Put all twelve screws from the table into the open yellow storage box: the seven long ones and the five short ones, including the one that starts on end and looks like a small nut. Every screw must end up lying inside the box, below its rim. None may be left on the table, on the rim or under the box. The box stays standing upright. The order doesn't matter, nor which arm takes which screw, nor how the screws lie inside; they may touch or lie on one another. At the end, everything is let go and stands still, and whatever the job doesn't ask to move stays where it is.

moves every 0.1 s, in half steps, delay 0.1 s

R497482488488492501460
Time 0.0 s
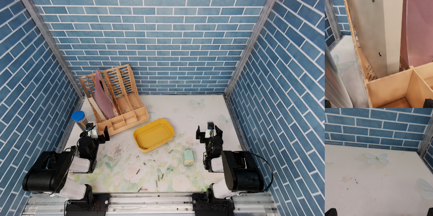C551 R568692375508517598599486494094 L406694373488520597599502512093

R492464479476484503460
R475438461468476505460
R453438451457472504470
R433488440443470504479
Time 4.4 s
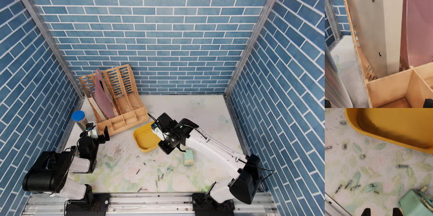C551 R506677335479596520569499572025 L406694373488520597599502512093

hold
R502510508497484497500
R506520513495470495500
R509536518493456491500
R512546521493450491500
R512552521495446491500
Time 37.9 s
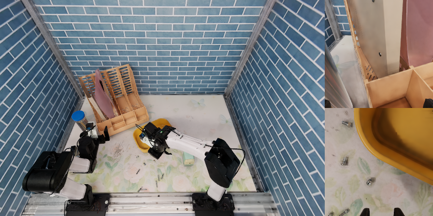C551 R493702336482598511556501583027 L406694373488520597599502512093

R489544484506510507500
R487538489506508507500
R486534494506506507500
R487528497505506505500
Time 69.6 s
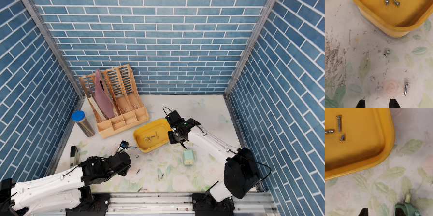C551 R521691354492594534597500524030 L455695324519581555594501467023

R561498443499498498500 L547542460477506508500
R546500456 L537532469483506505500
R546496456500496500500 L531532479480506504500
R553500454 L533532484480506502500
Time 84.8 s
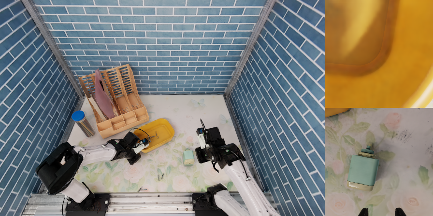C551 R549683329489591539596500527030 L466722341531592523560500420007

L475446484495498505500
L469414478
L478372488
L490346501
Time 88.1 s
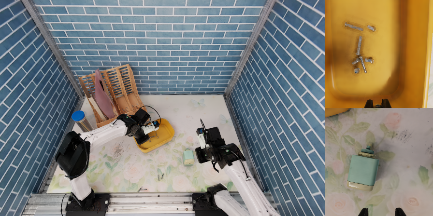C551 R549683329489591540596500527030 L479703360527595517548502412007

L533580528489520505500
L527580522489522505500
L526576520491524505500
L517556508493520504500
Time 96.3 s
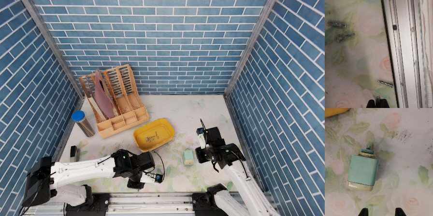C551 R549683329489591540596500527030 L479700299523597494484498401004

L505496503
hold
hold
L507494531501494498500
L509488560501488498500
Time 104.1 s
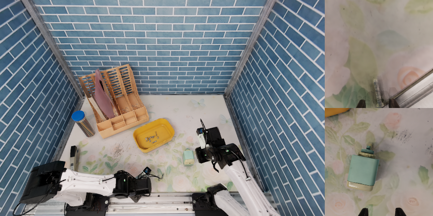C551 R549683329489591540596500527030 L471720296515597519577501436022

L510512506
L505512505
L502514506
L501512504
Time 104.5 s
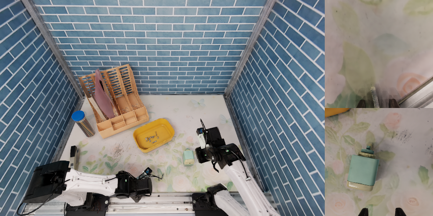C551 R549683329489591540596500527030 L472722296515597520576501435022

L501510504
L499510502
L496510501
L496510501498500501484
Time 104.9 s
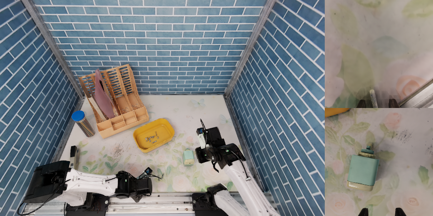C551 R549683329489591540596500527030 L472722296516597520576500435022

L496510501498500501484
L495492504497502503493
L496476501
L497444505
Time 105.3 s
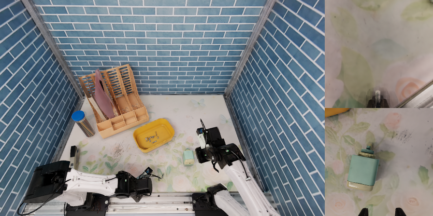C551 R549683329489591540596500527030 L472722297517596520576500435004

L502410506
L513372515
L510356522
L496398516
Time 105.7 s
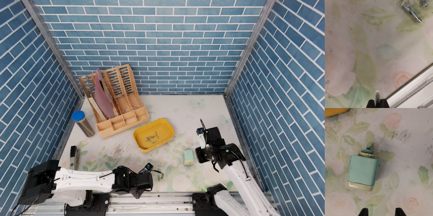C551 R549683329489591540596500527030 L474709299518596520577500436004

L482446503496504507500
L474486491494504510500
L483492490495504505500
L494488493
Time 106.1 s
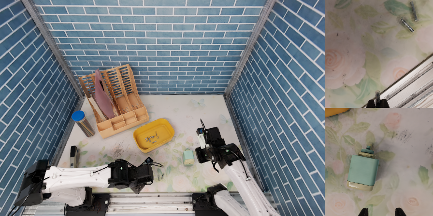C551 R549683329489591540596500527030 L474701301515597520577501436004

L498486494
L501486496
L504488499
L506490500
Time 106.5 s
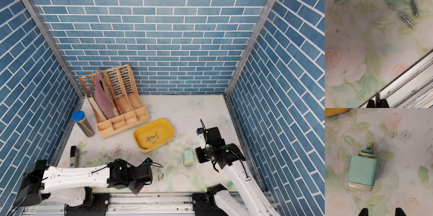C551 R549683329489591540596500527030 L472701300515597519576501435004

L507492502
L507494502
L505498503
L502500501
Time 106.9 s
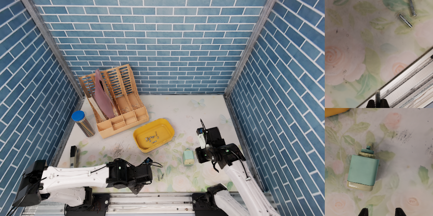C551 R549683329489591540596500527030 L473700300516597518576500434004

hold
L506498529502498499500
L512494559503496497500
L519492582503496497500
L522498585504500499500
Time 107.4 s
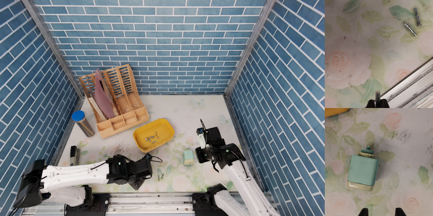C551 R549683329489591540596500527030 L473698306516597520578500437004

L524502576502504499500
L523504575502504499500
L524502578
L524504576501504498500
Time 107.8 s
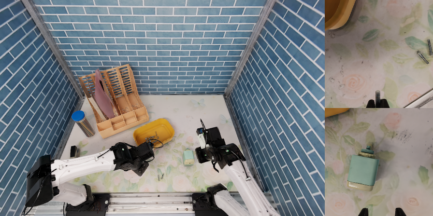C551 R549683329489591540596500527030 L476697320516596522580500440004

L524506578503504497500
L524510578
L526510578503504497500
L527512582
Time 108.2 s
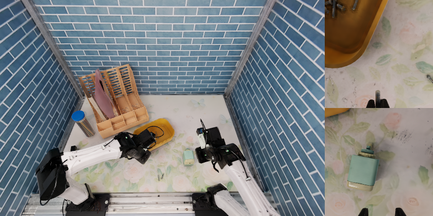C551 R549683329489591540596500527030 L478697333517596523581500441004

L527514582503502497500
L527516580
L525522580501502498500
L525526580501502498500
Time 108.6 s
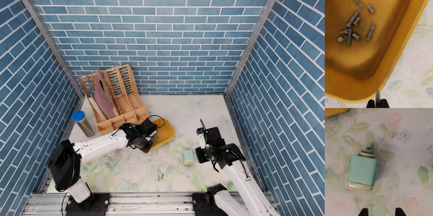C551 R549683329489591540596500527030 L481698347518595525582500442004

L524530576501502498500
L524538576503500497500
L524544576
L523546575
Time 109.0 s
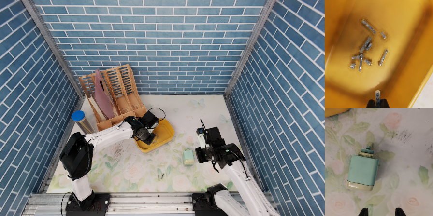C551 R549683329489591540596500527030 L483701359518595526583500444004

L524558570503500497500
L522568564
L522572554503500497500
L519574545503498495500
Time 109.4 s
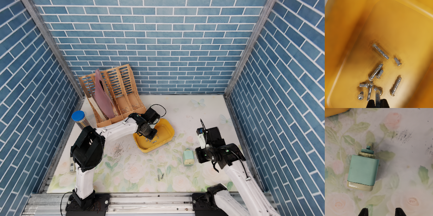C551 R549683329489591540596500527030 L485709370518594528583500445004

L518574534505498495500
L515556523505498495500
L511546511
L506512490499498498516
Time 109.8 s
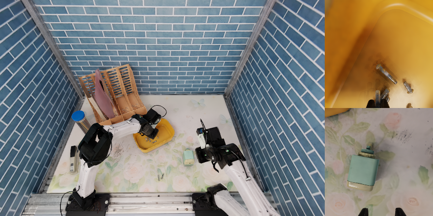C551 R549683329489591540596500527030 L487716375519593530584500446004

L506484476496494501516
L508454448495492504510
L513420428493490504500
L524400408496490501500
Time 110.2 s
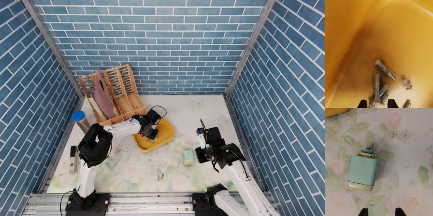C551 R549683329489591540596500527030 L486714372518594528585500447020

L526400399498490501500
L514434396497488503500
L507466398493486506500
L502488410494484508500
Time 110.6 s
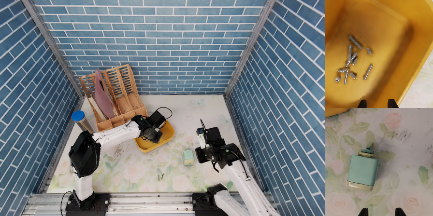C551 R549683329489591540596500527030 L493698358520594529585498448020

L497508409493484510500
L499516407494484510500
L500518411496486507500
L502524412498486507500
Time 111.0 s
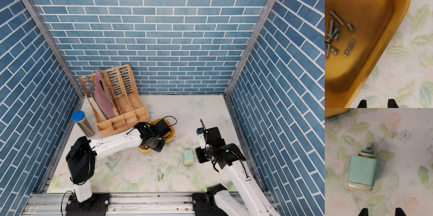C551 R549683329489591540596500527030 L495697344517595526587498451020

L503530416497486505500
L503534422499486504500
L504544426499486504500
L509546429501484502500
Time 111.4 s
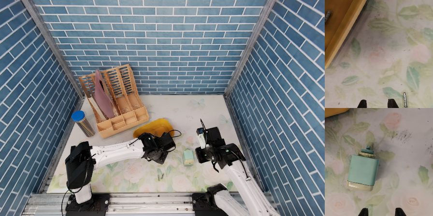C551 R549683329489591540596500527030 L497701330513596524588499453020

L511546437502484501500
L511550445502486501500
L508552456501486502500
L505556465501486504500
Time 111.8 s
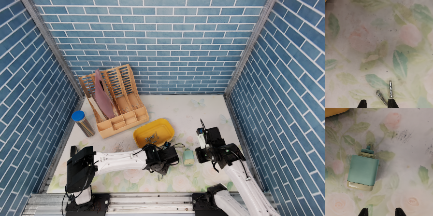C551 R549683329489591540596500527030 L500705319514596524590498456020

L501556473500488506500
L497554476500490508500
L496550480500490508500
L493546483500492508500
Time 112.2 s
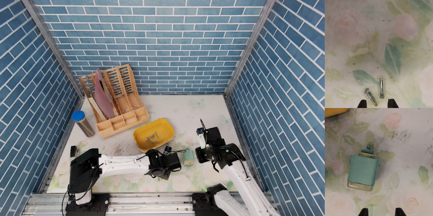C551 R549683329489591540596500527030 L502709315513596523592497460020

L491546484500492508500
L489542484502494508500
L491544484501494510500
L491544484501494510500
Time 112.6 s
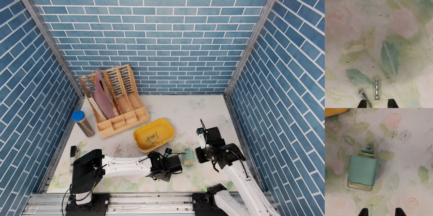C551 R550683329489591540596500527030 L503712314513597522593496462020

L490540488501496510500
L490532493502496508500
L490526494502498508500
L488526495502498508500
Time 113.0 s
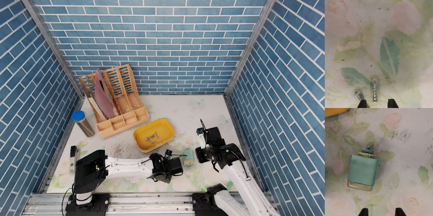C551 R550683329489591540596500527030 L503714313512597522593497463020

L488526493502498508500
L488526493502498508500
L486524494502498508500
L489518497502498506500
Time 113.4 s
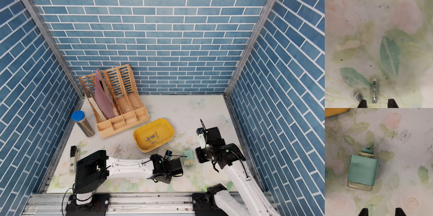C551 R550683329489591540596500527030 L503716312510597522593498464020

L494508502
hold
hold
hold
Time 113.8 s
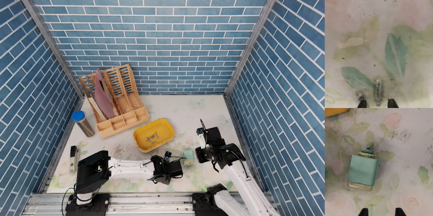C551 R550683329489591540596500527030 L502717312509597523594500465020

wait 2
L502510501
L505520503
L505524505
L504526505
L504520505
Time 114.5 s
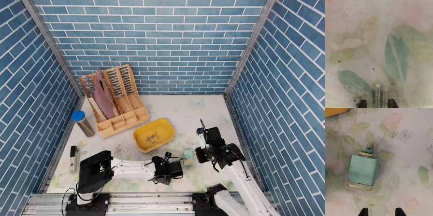C551 R550683329489591540596500527030 L502720312508597523594501465020

L502518506
L501514504
L501512502
L501512502
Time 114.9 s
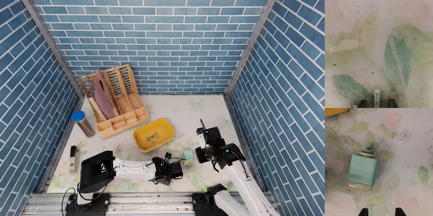C551 R550683329489591540596500527030 L502722312508597523594500465020

L499514502
L498512501
L498512501
L498512501498500501486
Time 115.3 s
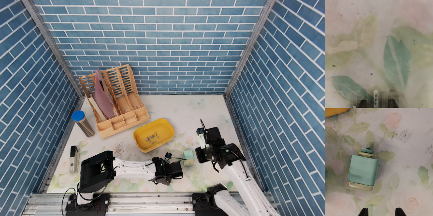C551 R550683329489591540596500527030 L503722312509597524594500465020

L496512501499500502486
L496494501499500502494
L500476500
L499442504
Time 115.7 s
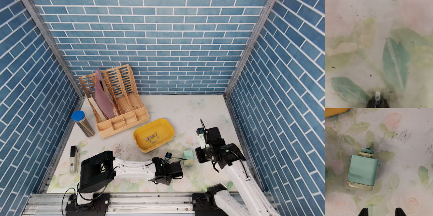C551 R550683329489591540596500527030 L503722313509597524594500465004

L500410506
L502370520
L496342530
L492370525
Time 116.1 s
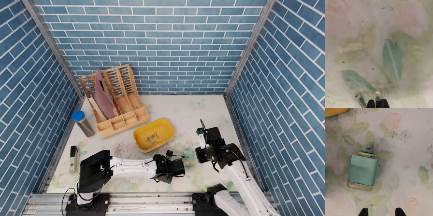C551 R550683329489591540596500527030 L504713314507597524594502465004

L489412511
L482458497
L486474496
L495472497
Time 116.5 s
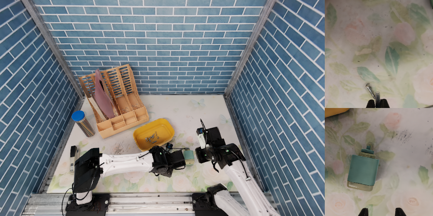C551 R550683329489591540596500527030 L503703317507597524594502466004

L499472498
L504472501498502494500
L507472502500502494500
L507478502500500494500
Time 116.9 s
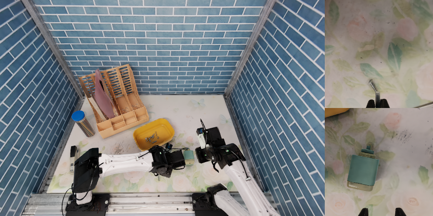C551 R550683329489591540596500527030 L502702316506597523594502465004

L502488501
hold
hold
L500504500
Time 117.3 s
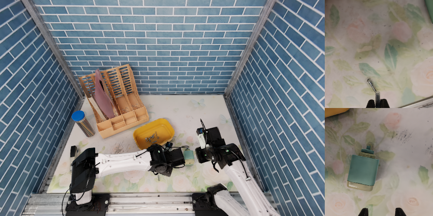C551 R550683329489591540596500527030 L503699316509597523593500464004

L500504500
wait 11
L497494528501498502500
L494486554501496502500
L496480580500494500500
L496480590500494500500
L497488578
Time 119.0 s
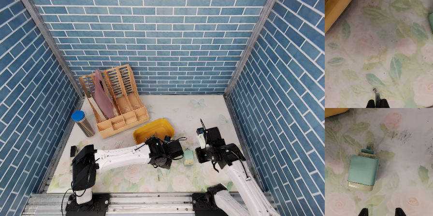C551 R550683329489591540596500527030 L502696326509596525595499469004

L496496574497502505500
L498500573497502505500
L498502573
L496508576497500503500
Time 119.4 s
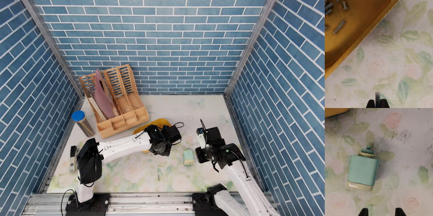C551 R550683329489591540596500527030 L501694339508596525596499472004

L497514578
L498518573497500503500
L498526575
L500532575499500502500
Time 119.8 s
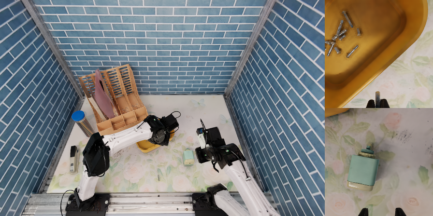C551 R550683329489591540596500527030 L499696353507597525597500475004

L501534570
L501542570498500501500
L503548570498500499500
L506550567499500498500
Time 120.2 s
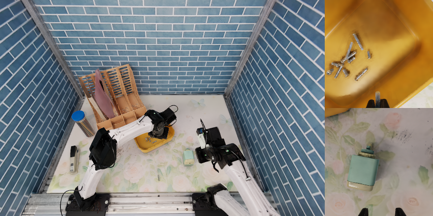C551 R550683329489591540596500527030 L497701364504597524597501477004

L508558566501498498500
L510564564
L512562559501498496500
L511562553
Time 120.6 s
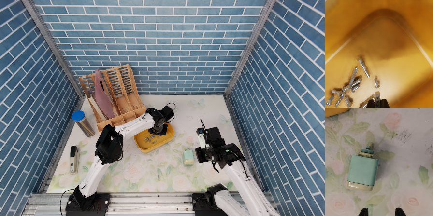C551 R550683329489591540596500527030 L496710373503597523598502480004

L512560549503496495500
L514544534
L517530522
L515486502503498495518
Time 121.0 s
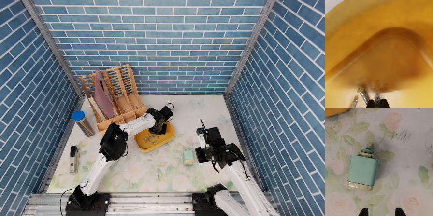C551 R550683329489591540596500527030 L496719379503597522598502482004

L513452488503494497518
L512418461503492497511
L510386441503488497500
L512374409505488496500
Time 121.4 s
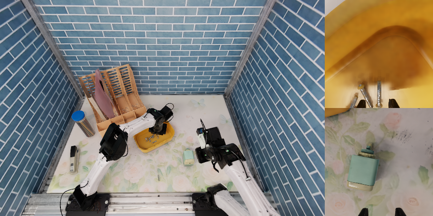C551 R550683329489591540596500527030 L496716377502598522599501485021

L508380390505488496500
L499422386504486499500
L493462394501486502500
L492488407501484504500
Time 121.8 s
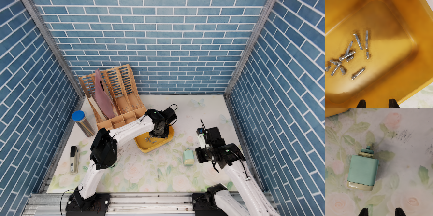C551 R550683329489591540596500527030 L498699361505597524599498487022

L495504414501484504500
L497506416504486501500
L502504418506486498500
L505508422509486495500
